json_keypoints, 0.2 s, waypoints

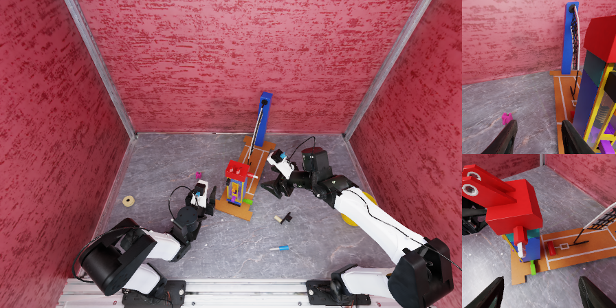R 320 -83 226, 44 71 -55, 85 -53 -1, 76. L 318 141 157, 96 -28 -5, -28 -96 -5, 46. Camera -127 61 893, 64 -1 -77, 0 -100 1
{"right": {"points": [266.5, -168.1, 292.2, 279.2, -57.8, 226.3, 360.0, -108.8, 225.7]}, "left": {"points": [203.0, 174.0, 163.0, 309.0, 109.3, 155.4, 327.3, 172.2, 158.8]}}

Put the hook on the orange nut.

{"right": {"points": [255.9, -187.4, 285.7, 280.5, -80.9, 216.7, 354.3, -141.9, 215.4]}, "left": {"points": [215.1, 195.8, 148.2, 316.8, 125.6, 131.8, 338.8, 188.8, 134.7]}}
